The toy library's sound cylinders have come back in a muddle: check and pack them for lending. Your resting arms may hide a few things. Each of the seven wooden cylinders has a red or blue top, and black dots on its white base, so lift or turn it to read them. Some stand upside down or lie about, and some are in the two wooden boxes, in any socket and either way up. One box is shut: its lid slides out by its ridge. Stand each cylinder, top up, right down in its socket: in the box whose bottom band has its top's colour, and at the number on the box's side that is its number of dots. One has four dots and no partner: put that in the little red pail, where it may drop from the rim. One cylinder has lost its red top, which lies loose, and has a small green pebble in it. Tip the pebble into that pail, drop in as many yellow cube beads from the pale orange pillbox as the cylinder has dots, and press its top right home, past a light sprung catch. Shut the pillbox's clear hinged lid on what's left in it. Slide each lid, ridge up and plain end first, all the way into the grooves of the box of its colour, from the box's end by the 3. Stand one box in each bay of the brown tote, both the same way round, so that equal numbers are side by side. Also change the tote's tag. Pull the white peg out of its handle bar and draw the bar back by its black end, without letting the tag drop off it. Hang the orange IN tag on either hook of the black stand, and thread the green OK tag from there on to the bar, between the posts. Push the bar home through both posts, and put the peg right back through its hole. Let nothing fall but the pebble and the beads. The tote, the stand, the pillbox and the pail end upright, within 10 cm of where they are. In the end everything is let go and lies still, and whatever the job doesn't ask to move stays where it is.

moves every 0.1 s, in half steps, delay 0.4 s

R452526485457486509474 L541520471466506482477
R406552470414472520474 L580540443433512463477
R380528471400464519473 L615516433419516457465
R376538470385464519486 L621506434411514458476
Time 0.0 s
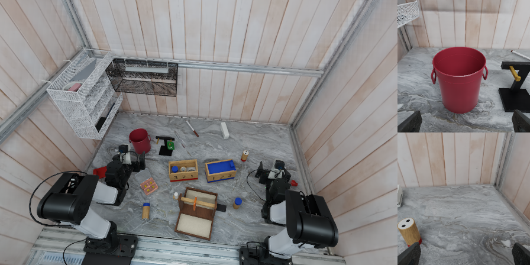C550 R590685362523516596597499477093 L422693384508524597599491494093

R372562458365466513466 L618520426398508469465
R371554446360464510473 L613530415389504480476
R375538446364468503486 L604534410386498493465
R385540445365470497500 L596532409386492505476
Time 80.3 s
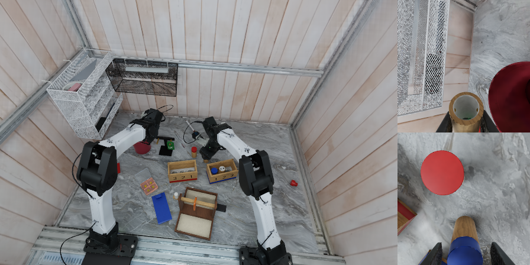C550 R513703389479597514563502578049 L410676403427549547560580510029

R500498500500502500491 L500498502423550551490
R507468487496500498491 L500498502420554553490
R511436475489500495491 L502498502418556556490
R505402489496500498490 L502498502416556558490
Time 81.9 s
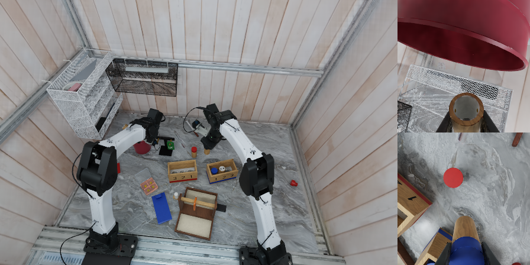C550 R513684389479596516563501578030 L411674408427546549460529413029

R500512500
R498512500
R498508500
R498504500
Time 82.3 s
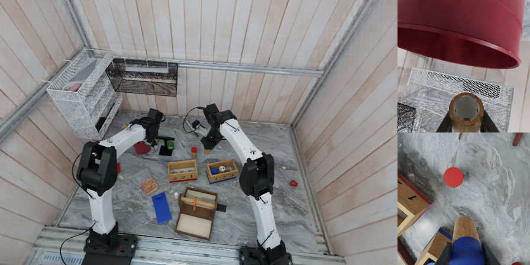C550 R513684389479597516563501578030 L412674408427546549458526413029

hold
hold
R498496500
R498496500
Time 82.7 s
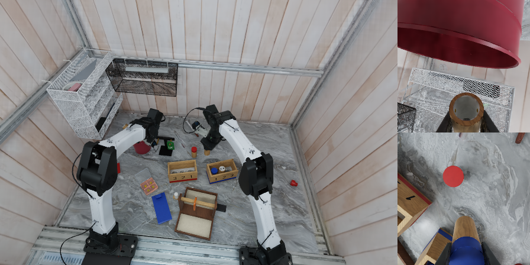C550 R514686389480597514563502578030 L412673408427546550458526413029

R498496500
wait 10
R526464477505464493490 L514496460507506475490
R551430454508428485490 L527492418514512450490
R575418435510404479490 L527494402520510429490
R588412428512396479490 L527484420531506416490
R596438427508396481490 L531502456534500406490
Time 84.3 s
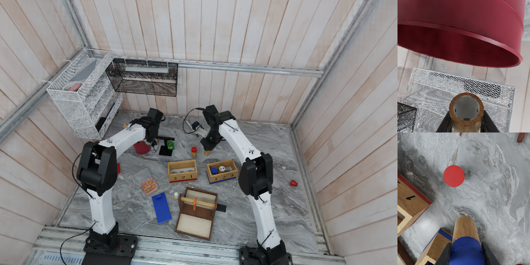C550 R513686389480597514561501579030 L412674408428548550458527413029

R596472427502396480490 L529530471527498400490
R592524423488408481490 L532542480522496397490
R589558419478420484490 L541536485524496395490
R561546439481444490490 L549526490526496390490
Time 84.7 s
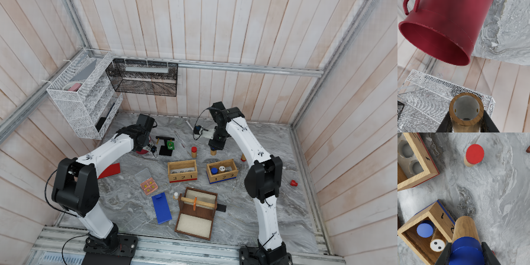C550 R522674381483598512520492598030 L414673393450564558468549419029

R534518464492464497490 L552518494526498388490
R511490487502480500490 L554514496524500389490
R507488489502488500490 L554510498524502389490
R507488487500494500490 L556508496520506389490
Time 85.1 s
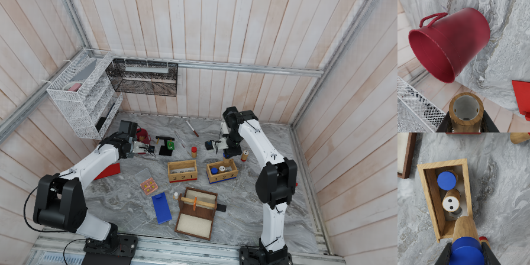C550 R534682370490599496482502598030 L415683387480577561501562422029

R507488487 L556502496520508389490
R507490487 L554500496516514390490
R505494489 L554504494512520390490
R503500490 L545524489500522397490
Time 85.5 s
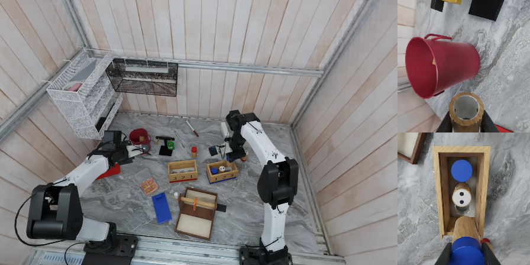C550 R535682370490599496475501597030 L418693384515575565538556426029

R501504494 L538534482495524404490
R502502496 L539532488494530408490
L539528491496538408490
L535500492504532433490
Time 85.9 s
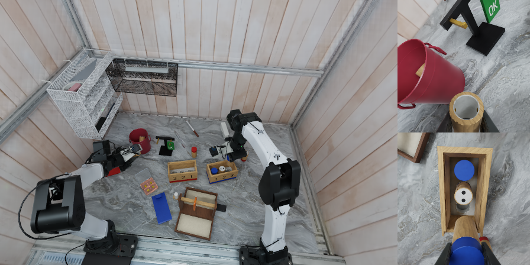C550 R535680369490599497473500596030 L423701383549558565562529427029

L526468497516524460490
L519462492514514482490
L515470490513512488490
L511478489509510491490
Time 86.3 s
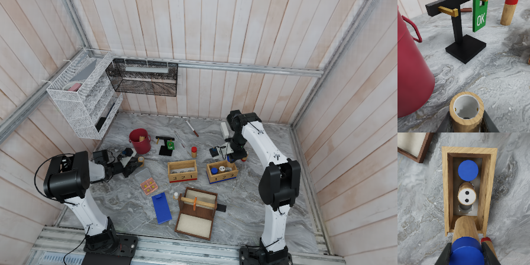C550 R535680368490599496473502596029 L429713382576537554560493420029

L509482489507508493490
L509488489506506495490
L507494491
L503498492
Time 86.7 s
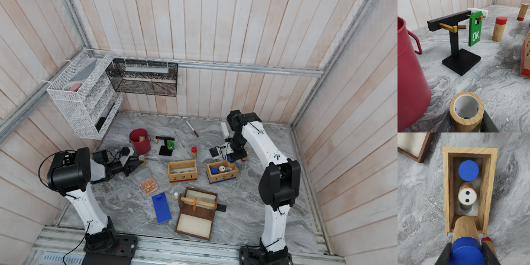C550 R535680368490599496473502596029 L430709383580530552557493418029

L502500496
hold
hold
hold
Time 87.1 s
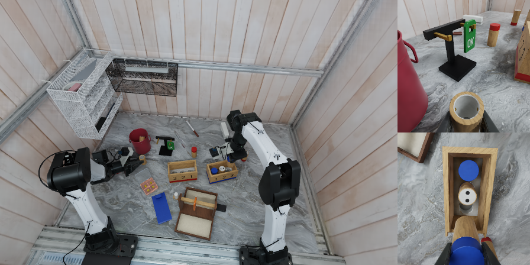C550 R535680368490599496473502596029 L432708382582527551554493416029

hold
hold
hold
hold
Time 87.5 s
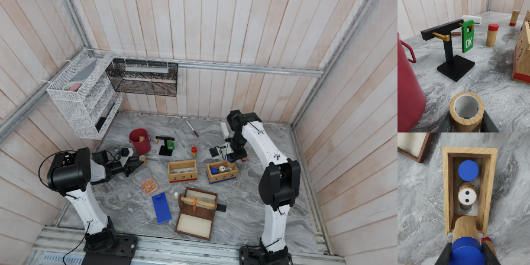C550 R535680368490599496473501596029 L432708382582527551554493416029

R497514510504506500490
R496526521510512499490
R498546520510522499490
R504560514508530499490
R507562505508532497490
R508554499508530497490
R507540505512532499490
R506530513514532500490
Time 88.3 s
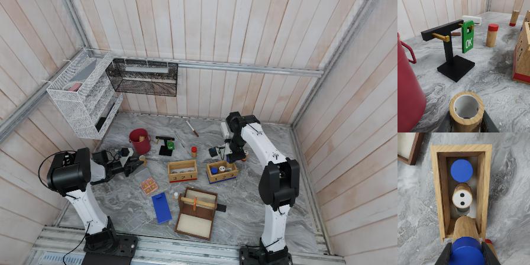C550 R535687369490599496481502598029 L432707382582526551554493416029

R504514518516524500490
R502502516514516500490
R501494512512508501490
R503494510508504499490
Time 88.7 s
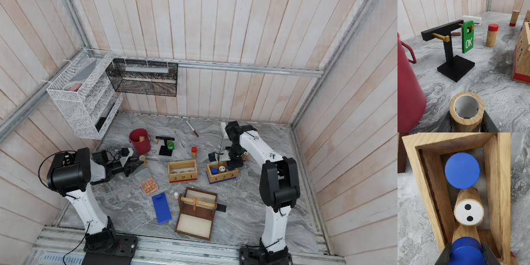C550 R537697367491600496496503600029 L432707382582527551554493416029

R504494504508502499490
R504492502506502499490
R504494502
R502494504
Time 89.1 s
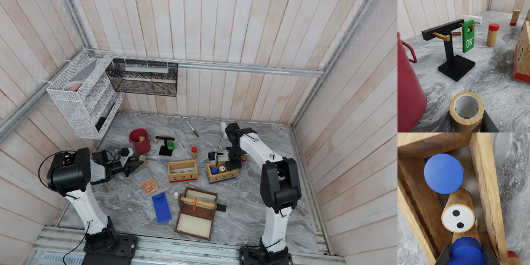C550 R537698369490599500502500600029 L432708382582527551554494416029

hold
hold
hold
hold
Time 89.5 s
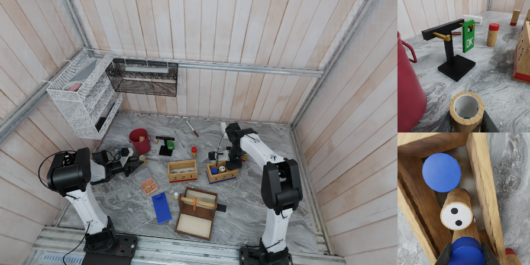C550 R537697369490599503503497600029 L432708382582527551554494416029

R500504498
R502506496
R502512496
R500514500
R498508502
R498506502
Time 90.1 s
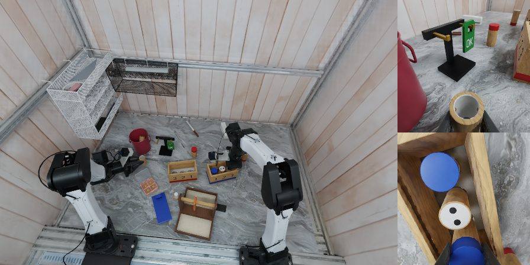C550 R537698369490599503503497600029 L432708382582527551554494416029

R496504498494458499490
R493504495489418495490
R491504493485392494490
R491514489479384494490
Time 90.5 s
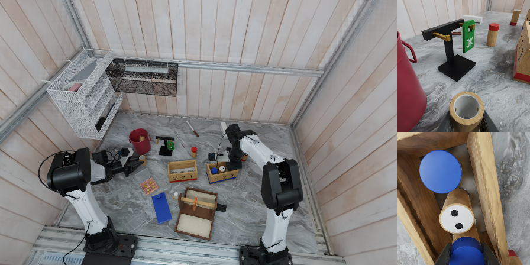C550 R537699369490599503503497600029 L432708382582527551554494416029

R494520483486460498490
R496522480494538503490
R500522486497564508490
R503520494496560515490
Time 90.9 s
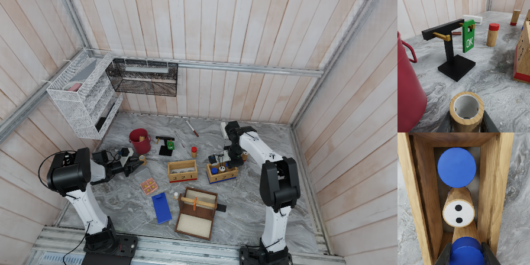C550 R535697370492600499465498594029 L432708382582527551554494416029

R500514502496538515490
R498512500495522513490
R496504498497512508490
R496502498496506504490
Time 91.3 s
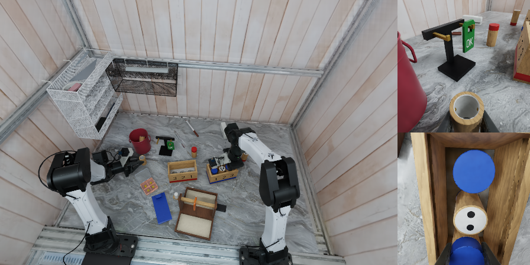C550 R536699368491600500479498598029 L432708382582527551554494416029

R496500498496504504490
R496500498496502504490
hold
hold
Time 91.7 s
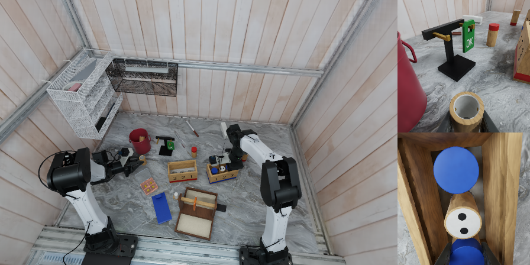C550 R536700369488599500488499599029 L432708382582527551554493416029

R496500498
R496500498
R496500498
hold
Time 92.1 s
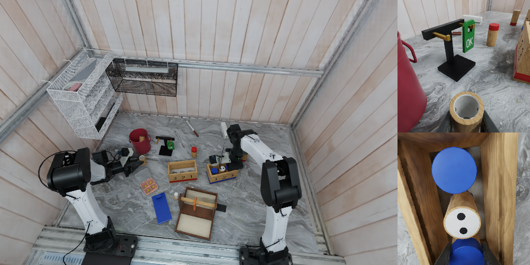C550 R537700369487599500489499599029 L432708382582527551554493416029

hold
hold
R498504498
R500504500
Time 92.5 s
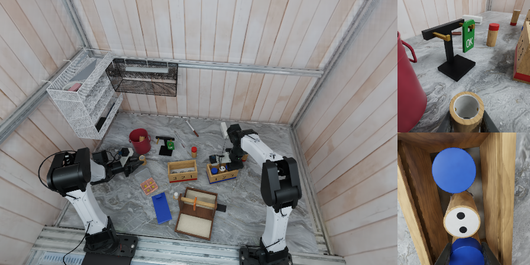C550 R536700369486599499489499599029 L432708382582527551554493416029

R500504500
R500504500
R500504500
R500504500
R500504500
R500504500
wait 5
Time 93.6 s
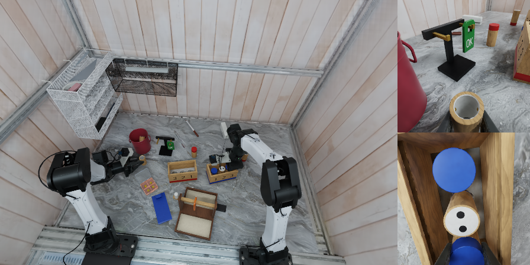C550 R536700369486599499489500599029 L432708382582527551554493416029

R502506500498484504490 L500510500
R506510501497468506490 L500522500
R508514501495470513490 L500532500
R510512501498478514490 L500544500
R508504501499488510490 L500538498
R506504499501492506490 L500526500
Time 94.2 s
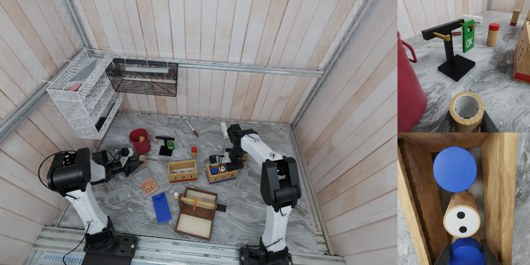C550 R536701369485599497484501599029 L432708382582527551554494416029

R504504500500494500514 L500514500
R504504500500496498507 L500512500
R504504500 L500514500
R504504500 L500516498
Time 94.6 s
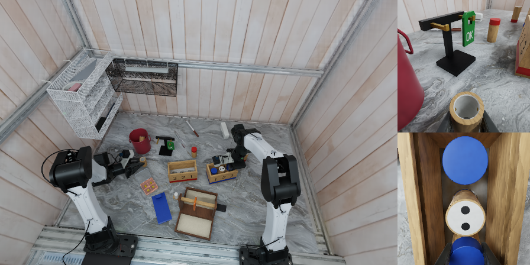C550 R537702369478597494477501597029 L432711382582527551554493416029

R504504500 L500514498
R504504500 L500508500
R504504500
R504504500
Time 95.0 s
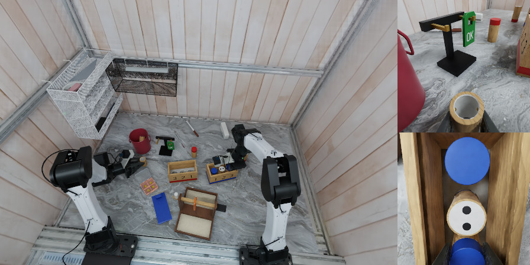C550 R537702369478597494476501597033 L432712382582527551554494416029

R505482493498498498500
R506460485494500497500
R505442491498500498500
R504426500502502498500
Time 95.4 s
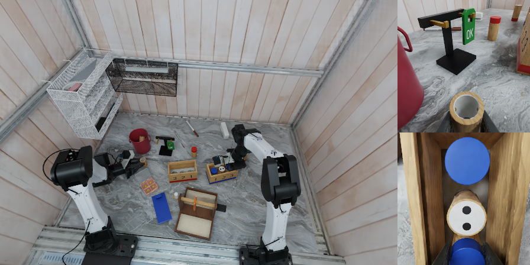C550 R537702369478597493476501597033 L432713382582527551554494416029

R504444500
R506460495
R505476489
R505480491
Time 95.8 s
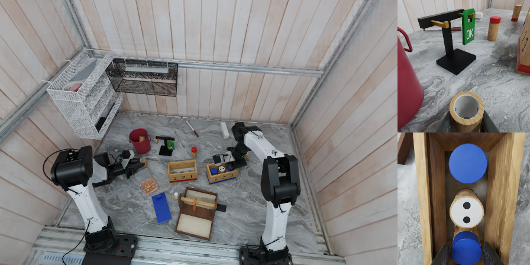C550 R537697369478597492474502597035 L432713382582526551554494416029

R468468486509504473500
R431456478516504446500
R435456481517504452500
R465460490514508468500
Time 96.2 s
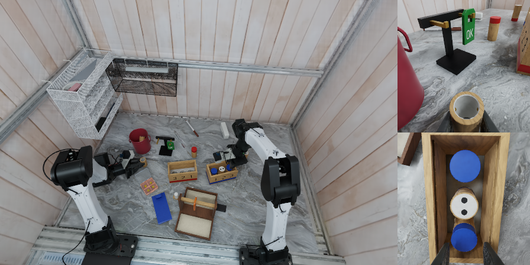C550 R537695369478597492474502596035 L432713382582526551554494416029

R518478502508518483500
R539482510507520489500
R523482507507514493500
R510482503507508495500
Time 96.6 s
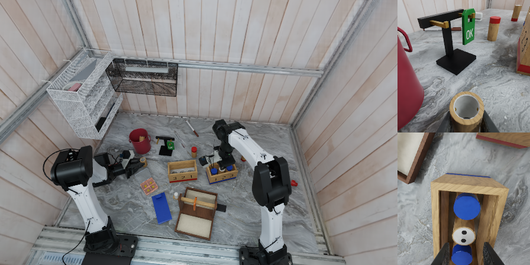C550 R522692365496600496467503594035 L432713382582526551554494416029

R504482502506506497500
R502482502
R500488500
R498492502
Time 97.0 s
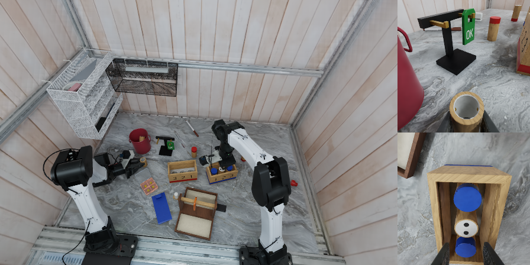C550 R528692366501600497475504597035 L432713382582526551554494416029

R498496502
hold
hold
hold
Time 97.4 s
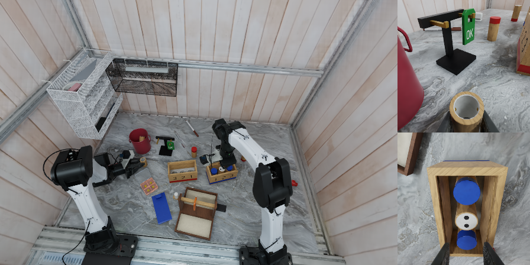C550 R529690366502600499477502597035 L432713382582526551554494416029

hold
R496516502502498502500 L500502500500500500524
R492530503 L500502500500500500524
R494546499 L500498500502500500517
R493556495498498500500 L500484504508502501500
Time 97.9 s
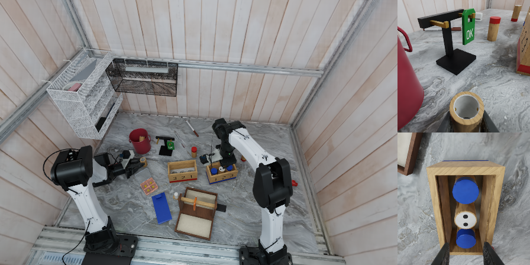C550 R528689367502600499477501597035 L432713382582526551554494416029

R494558497 L487478491508504501500
R492550503 L478476482508504501500
R492550503 L471472475508506499500
R494540501 L480470482510506499500
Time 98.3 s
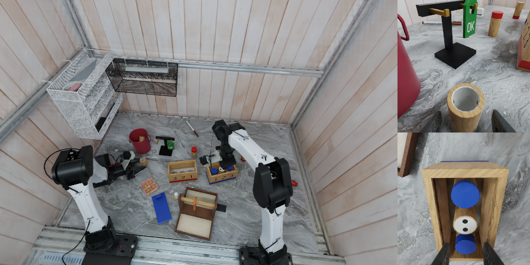C550 R529694366502600498477502597035 L431716381581529551555490417052

R494532499 L486468485512508497500
R494526499 L489466489512508497500
R496526496 L483464494514506496500
R495526494 L481460496516506498500
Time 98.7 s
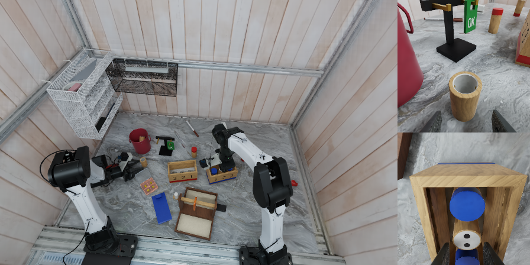C550 R528698366501600500477501597035 L427716378580531551557489418052

R497526494 L485462496514506498500
R497524494 L485462496514506496500
R497522494 L485462496514506496500
R498518496 L490466497514504496500
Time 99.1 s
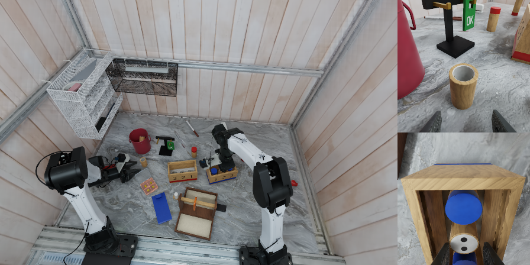C550 R528698367501600501477499597035 L425715377580531551556489418052

R498508498 L496466498514506496500
L500466500511506495500
L500466502511504495500
L498466504514504496500
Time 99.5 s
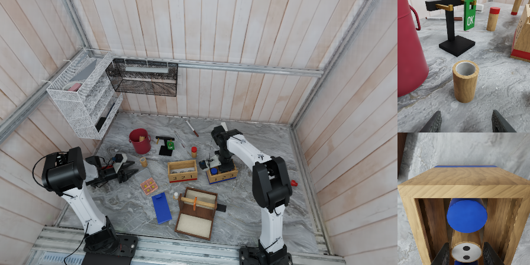C550 R528701366502600499476501597035 L423715376580531551556490418052

L498466504514504496500
L498472504512502497500
L498482504508502497500
L500492502
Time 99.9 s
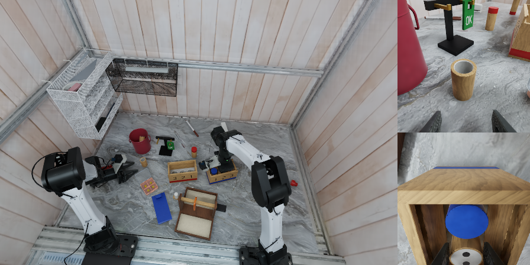C550 R528701366502600499476501597035 L423714375581531550555490417052

hold
hold
hold
hold
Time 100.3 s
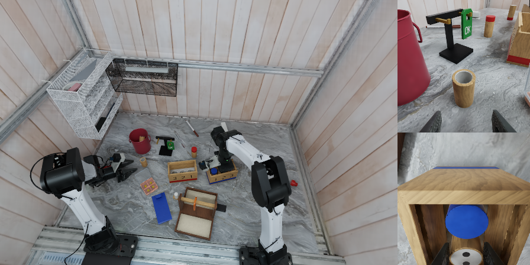C550 R528701366502600499476501597035 L423710376582527550554493416052

R500498500500498500485 L501446506491492495500
R500498500500498500485 L505390507481484490500
R500500500500500500491 L532350500467476478500
R500498502500500500492 L559352487448472464500
